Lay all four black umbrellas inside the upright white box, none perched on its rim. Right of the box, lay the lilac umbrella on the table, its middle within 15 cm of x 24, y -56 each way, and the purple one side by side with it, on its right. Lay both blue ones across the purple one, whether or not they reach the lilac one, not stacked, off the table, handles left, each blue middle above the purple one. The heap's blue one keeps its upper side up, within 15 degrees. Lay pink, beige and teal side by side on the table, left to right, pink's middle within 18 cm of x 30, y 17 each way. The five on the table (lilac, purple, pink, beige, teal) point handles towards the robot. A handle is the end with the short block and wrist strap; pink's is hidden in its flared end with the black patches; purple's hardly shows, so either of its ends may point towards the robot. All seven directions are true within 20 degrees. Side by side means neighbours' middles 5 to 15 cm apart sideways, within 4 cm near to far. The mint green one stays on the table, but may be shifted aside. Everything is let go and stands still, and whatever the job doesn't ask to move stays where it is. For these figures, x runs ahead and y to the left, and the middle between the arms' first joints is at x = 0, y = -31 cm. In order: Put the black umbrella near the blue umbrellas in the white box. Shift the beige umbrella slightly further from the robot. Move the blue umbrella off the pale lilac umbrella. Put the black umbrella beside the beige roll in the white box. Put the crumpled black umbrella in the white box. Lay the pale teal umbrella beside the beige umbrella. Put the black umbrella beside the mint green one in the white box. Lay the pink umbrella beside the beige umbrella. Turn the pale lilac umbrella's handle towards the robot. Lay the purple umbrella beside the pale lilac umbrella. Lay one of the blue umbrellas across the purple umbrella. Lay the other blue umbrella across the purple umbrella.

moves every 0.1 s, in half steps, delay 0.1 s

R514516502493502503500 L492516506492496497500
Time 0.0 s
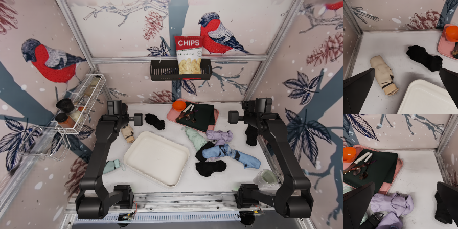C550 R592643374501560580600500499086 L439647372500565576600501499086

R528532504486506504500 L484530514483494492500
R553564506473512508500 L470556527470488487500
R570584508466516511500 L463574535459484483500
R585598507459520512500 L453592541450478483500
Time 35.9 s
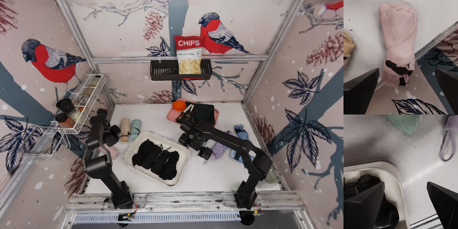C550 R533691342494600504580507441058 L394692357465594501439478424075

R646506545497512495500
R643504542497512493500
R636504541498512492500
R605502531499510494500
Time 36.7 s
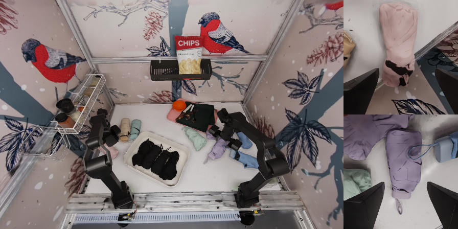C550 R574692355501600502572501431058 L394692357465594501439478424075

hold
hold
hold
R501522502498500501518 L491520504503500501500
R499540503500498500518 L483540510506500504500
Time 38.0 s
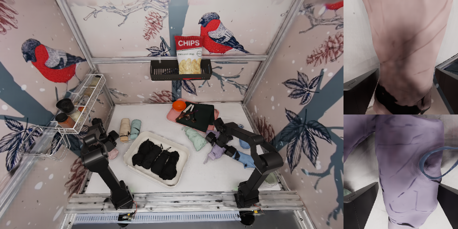C550 R574714356501600502572501431075 L387714360478597507437491423075

hold
hold
hold
hold
R500500500500500500460 L500500500500500500460
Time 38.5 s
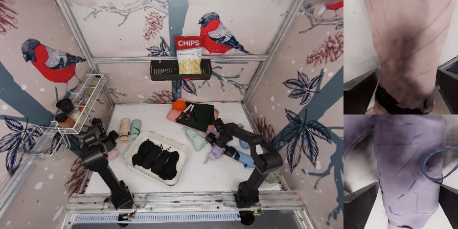C550 R574714355501600502572501431075 L387714360478597507437491423075

R501500502500500500460 L499502498500500500460
R500500500500500500460 L499502498500500500460
R500500500500500500468 L500500500500502500469
R500500500500500500473 L500500500500500500472
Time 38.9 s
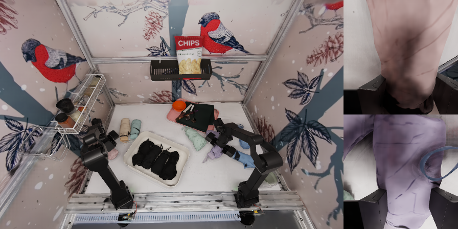C550 R574714355501600502572501431038 L387714360478597507437491423038

R501500502500500500473 L500500500500500500472
R500500500500500500473 L500500500500500500472
R495496494500492500490 L500482500504500509490
R490492487500484500490 L500462500508500518490
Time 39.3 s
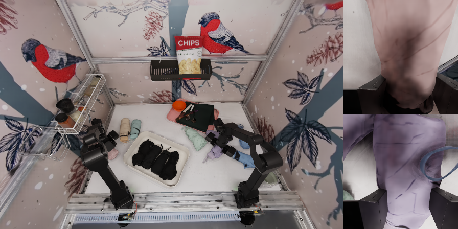C550 R574714355501600502572501431038 L387714360478597507437491423038

R479484474500472500490 L501422502516498530490
R474476468500466500490 L499392503523496540490
R461468454500450500490 L517398514529456520490
R454464442500440500490 L534424522533420491490
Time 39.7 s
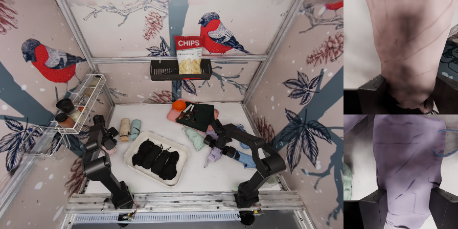C550 R570710350500600502585501447038 L387698361458589516443488419038

R449468438501434497490 L543462526530398471490
R452476438501436497490 L545490530524398460490
R461500450500448500490 L534504535522394466490
R470520463500460500490 L528502542521392473490
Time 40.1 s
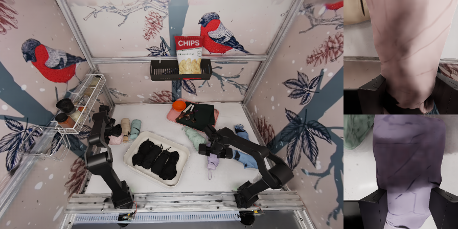C550 R559705338500600502599500488038 L395692367466594506507509401038

R484532483500480500490 L513502551524390485490
R494532496500492500490 L503502558530390493490
R501530502 L488504565534392502490
R500524500 L480506571536394507490
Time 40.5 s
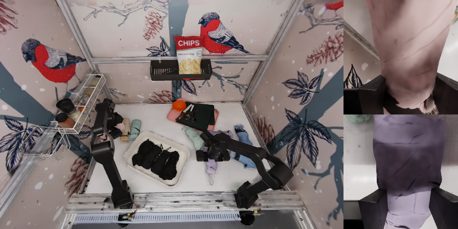C550 R557711335500600501600500501038 L397693377473596499575521437038

R500512500 L478530567532400507490
R500504500 L478554563524406504490
L489572538504442494490
L496574515488474484490
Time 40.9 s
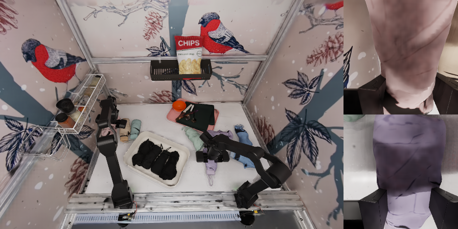C550 R557713335500600501600500501038 L393701390469595497595531500038

L499558503486494484490
L501542502489496490490
L499518503494500496490
L502504504
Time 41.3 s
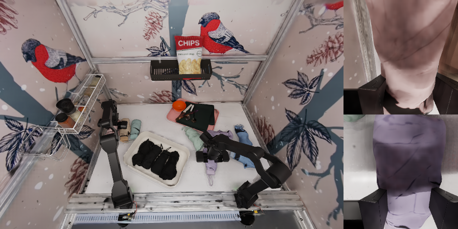C550 R557713335500600501600500501038 L392712390478597486597523505038

hold
hold
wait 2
R500500500500500500536 L500500500502500499525
R500500500500500500536 L500500500502500499526
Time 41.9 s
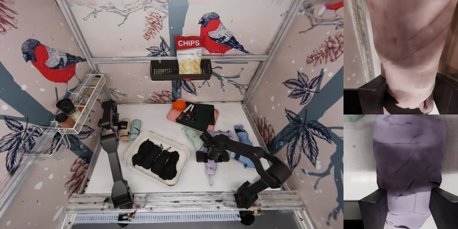C550 R557713335500600501600500501040 L393712390478597486597522504039

R500500500500500500531 L500500500500500500523
R500500500500500500509
hold
hold
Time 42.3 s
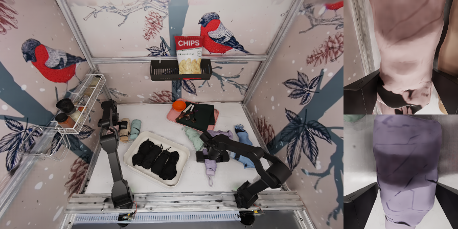C550 R557713335500600501600500501073 L392712390478597486597522505062

hold
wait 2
R500478500 L505486496501500502500
R500456500 L509474491
R517434532502472499500 L517452484504500505500
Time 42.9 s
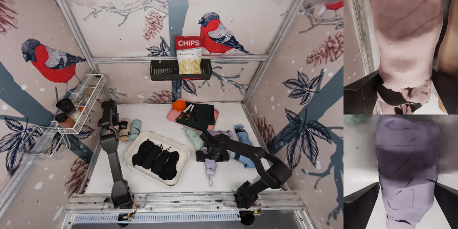C550 R557710335499600502600501501072 L393711390478597486597523504062

R536424558502444499500 L520438477507500506500
R552438593504414498500 L527422472508500507500
R560460607503400497500 L530410469507500510500
R562474615502392495500 L530416469506502508500
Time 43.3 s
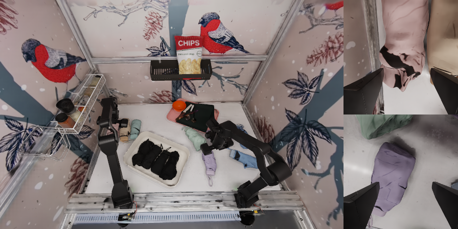C550 R564698348499600501590501543072 L397697386474596491596527505062

R562476615503392497500 L525428473505502506500
R559478609503398497500 L518448481504500505500
R557480604501404497500 L514460487
R542484577500426496500 L508480494
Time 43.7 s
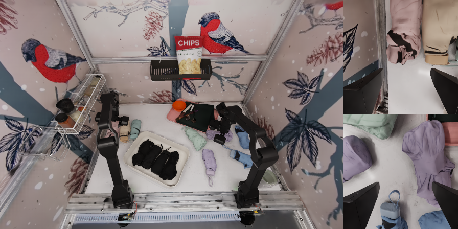C550 R576694370499600501538500592072 L402684381469595494595531505062

R532490556501446497500 L504492498
R514496526500476500500
R504498509500492500500
hold
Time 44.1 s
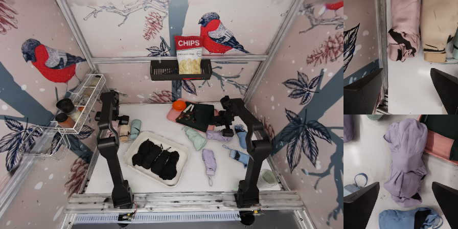C550 R581693379499600500508500600072 L403682381469595495595531505062

hold
hold
hold
R499522503
R499540503
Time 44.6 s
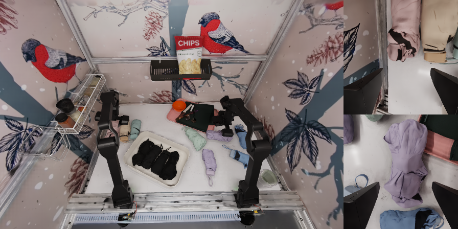C550 R581693379499600500508500600072 L403682381469595495595531505062

R499566503
R499580503500496500500
R498572501
R498554501
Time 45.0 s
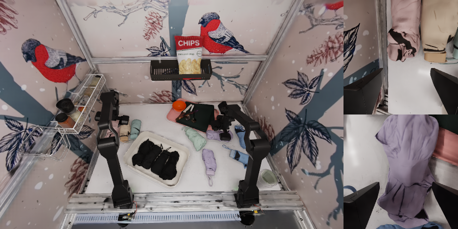C550 R581706380499600500507500600072 L403682381469595495595531505062

R502538504
R501536502
R500520500
R500508500
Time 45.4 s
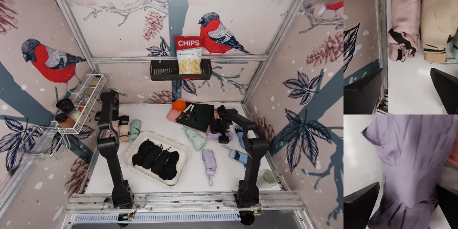C550 R581714380499600500506500600072 L403682381469595495595531505062

hold
hold
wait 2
R500500500499500498460
R500500500500500500460
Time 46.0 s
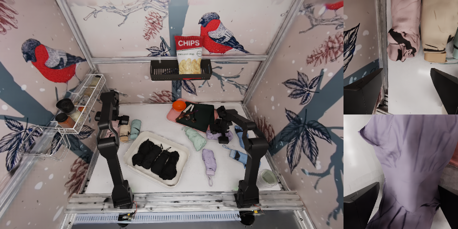C550 R581714380499600500506500600065 L403682381469595495595531505062

R500500500500498500460
R500500500500498500466
R500500500500500500468
R500498500502500499469
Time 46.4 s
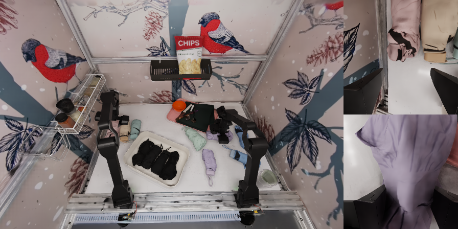C550 R581714380499600500506500600042 L403682381469595495595531505062

R500500500500500500469
R500484500
R499464498
R499428494502504499490
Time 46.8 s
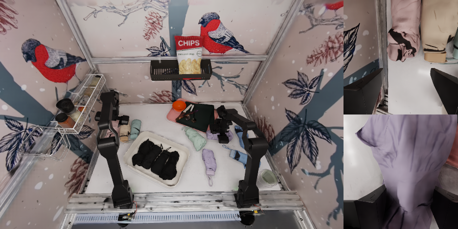C550 R581713380499600500506500600041 L403682381469595495595531505062

R499402487500508500490
R493408446501546502490
R484428408499582503490
R481468388499604503490
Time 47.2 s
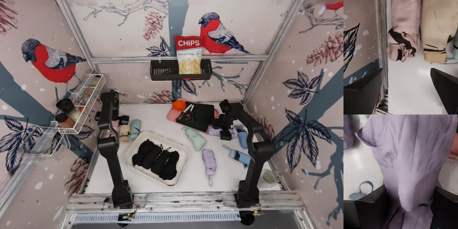C550 R580696373499600500526500597041 L403682381469595495595531505062

R481496383499608503490
R480518379499610503490
R481522381500610504490
R482544389499600503490
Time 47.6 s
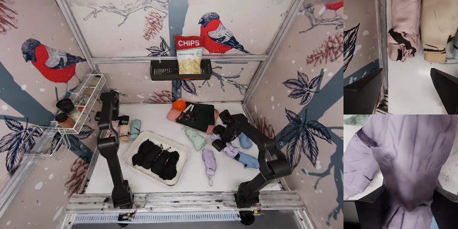C550 R576695350499600501585500553041 L403682381469595494595531505062

R483562400499592503490
R488570440501556502490
R495568474501526502490
R500554496
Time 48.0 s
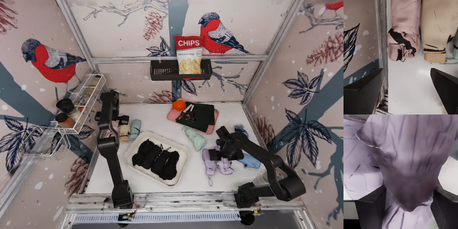C550 R574706334500600501600500503041 L403682381469595494595531505062

R500540500
R500520500
R500506500
hold
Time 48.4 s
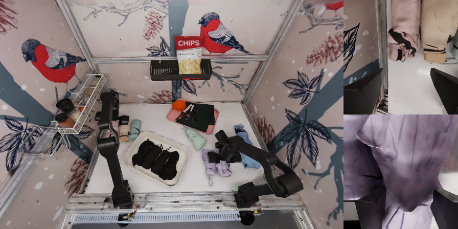C550 R574713334500600501600500502041 L403682381469595494595531505062

hold
hold
R500500500500500500523
R500500500500500500523
R500500500500500500521
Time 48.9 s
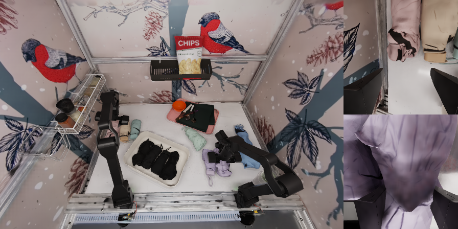C550 R574713334500600501600500502052 L403682381469595494595531505062

hold
hold
hold
hold
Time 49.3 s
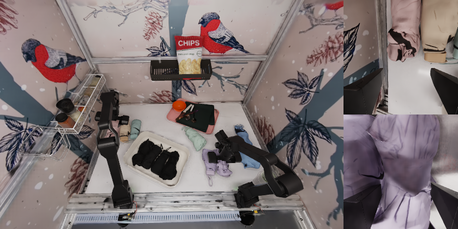C550 R574713334500600501600500502063 L403682381469595494595531505062

hold
R500478500
R500456500
R533434505502472499500
R568424508501446497500
R605436518500416496500
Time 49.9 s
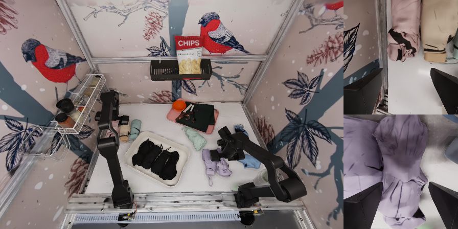C550 R578703335499600502599501513063 L403682381469595494595531505062

R624456520500402496500
R625470522500398496500
R619474520500402496500
R589482516498426496500
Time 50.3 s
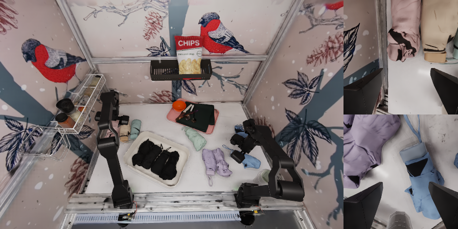C550 R601694338499600501571500571063 L402682381469595494595531505062

R565486512499446498500
R529494506500476500500
R510498502500492500500
hold
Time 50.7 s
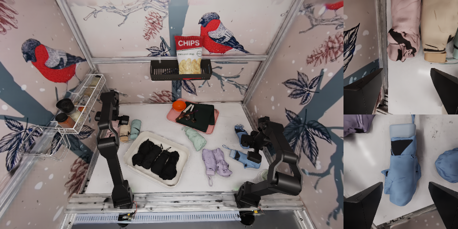C550 R612692340499600501544500590063 L402682381469595494595531505062

hold
hold
hold
R500522500500500500513
R503542501500502500513
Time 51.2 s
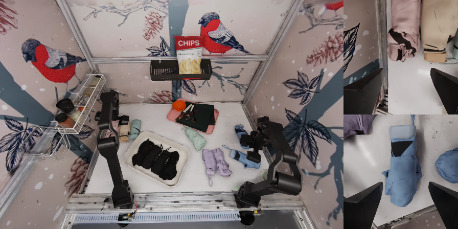C550 R612693340499600500545500589066 L402682381469595494595531505062

R501566502500502500507
R501580502
R500572500
R501554502
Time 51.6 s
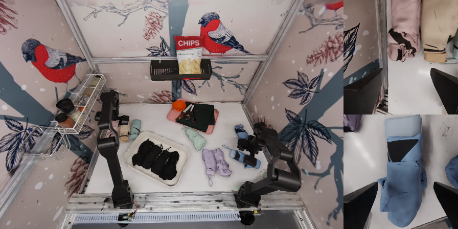C550 R612706340499600500546500589077 L402682381469595494595531505062

R501540502
R500536500500502500500
R500520500
R499508498
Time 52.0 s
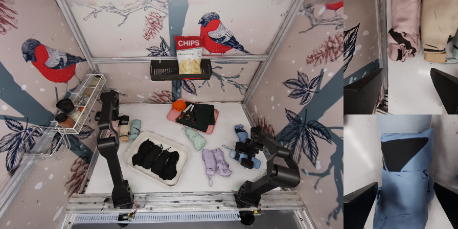C550 R612714340499600501546500589077 L402682381469595494595531505062

hold
hold
hold
hold
R500500500500500500460
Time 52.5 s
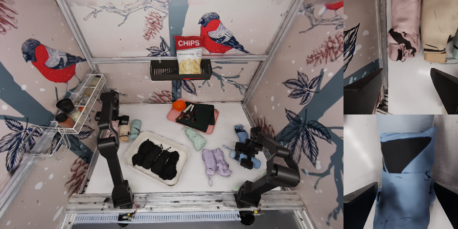C550 R612714340499600501546500589077 L402682381469595494595531505062

R501500502500500500460
R501500502500500500460
R500500500498500501467
R500500500500500500472
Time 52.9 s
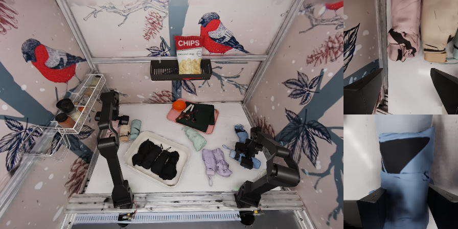C550 R612714340499600500546500589039 L402682381469595494595531505062

R500500500500500500472
R500500500500500500472
R500482500
R499466498
R500430500
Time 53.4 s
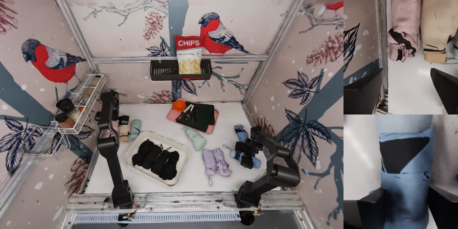C550 R612712340499600501546500589039 L402682381469595494595531505062

R499404498
R475386489500492500490
R452382478500482500490
R413414463500468500490
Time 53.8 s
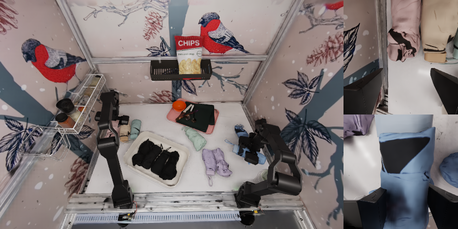C550 R609693339499600500543500590039 L402682381469595494595531505062

R386450453500460500490
R371488449498454501490
R373506448501454502490
R390540456501460502490
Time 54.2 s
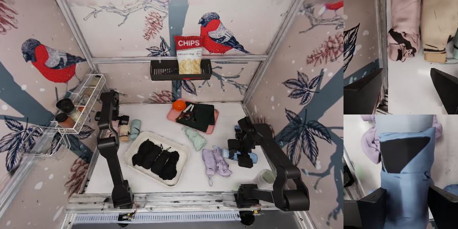C550 R587684330499600500516500599039 L402682381469595494595531505062

R408566463501466502490
R450574481500482500490
R480570494500492500490
R496554502
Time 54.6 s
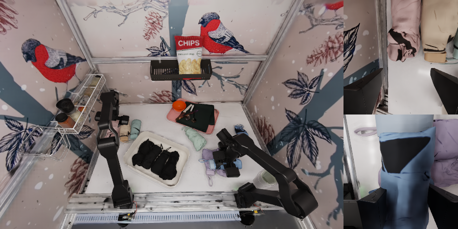C550 R571696324498600500497500600039 L402682381469595494595531505062

R500542500
R501520502
R500506500
hold
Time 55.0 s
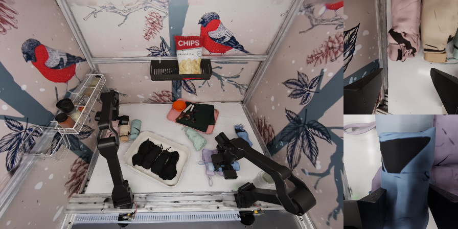C550 R571703324498600500497500600039 L402682381469595494595531505062

hold
hold
R500500500500502500535
R500500500500500500535
R500500500500500500531
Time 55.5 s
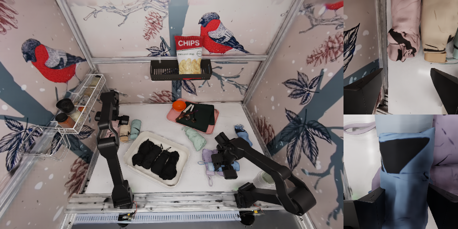C550 R571703324498600500497500600053 L402682381469595494595531505062

R500500500500500500509
hold
hold
hold
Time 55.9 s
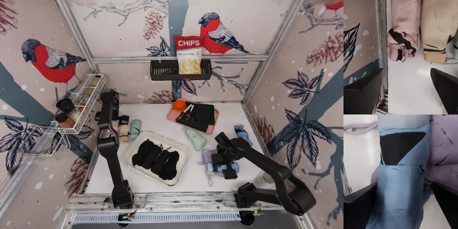C550 R571703324498600500497500600072 L402682381469595494595531505062

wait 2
R500474500
R502450499
R528428527500524500500
R555420556500546500500
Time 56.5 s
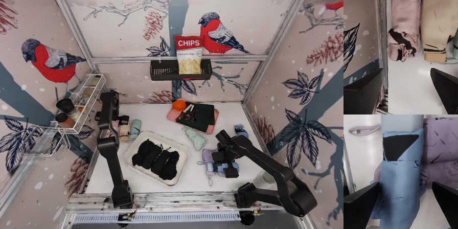C550 R572697325498600500499500600072 L402682381469595494595531505062

R580448589502570499500
R594484604500582500500
R601506610501590502500
R602508612501590502500
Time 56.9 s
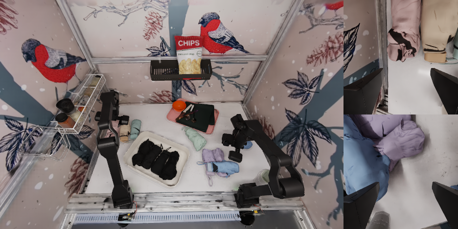C550 R588689343499600500546500589072 L402682381469595494595531505062

R602508612501590502500
R602506612501588502500
R598508607501586502500
R593508602501584502500
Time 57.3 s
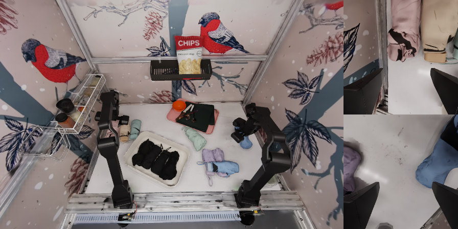C550 R609691366500600502590500545072 L402682381469595495595531505062

R572506579501564502500
R553504557501546502500
R524504529500522500500
R506502508500508500500
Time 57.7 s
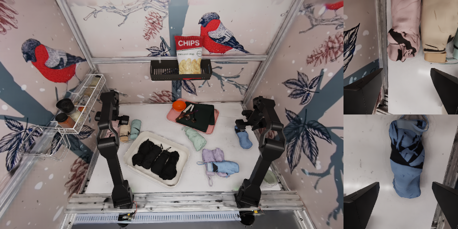C550 R623692380500600502600500505072 L402682381469595495595531505062

hold
hold
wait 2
R503520501
R503542501
